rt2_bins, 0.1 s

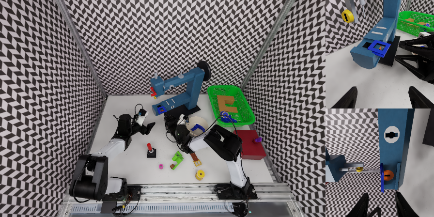R 402 60 154, 89 46 0, 0 1 -100, 44. L 364 164 169, 69 -63 -35, -68 -74 -1, 74. Camera -120 72 884, 63 1 -78, -1 -100 -2

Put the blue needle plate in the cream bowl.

0 130 129 129 128 128 128 130 128 128 128 128 128 128 45
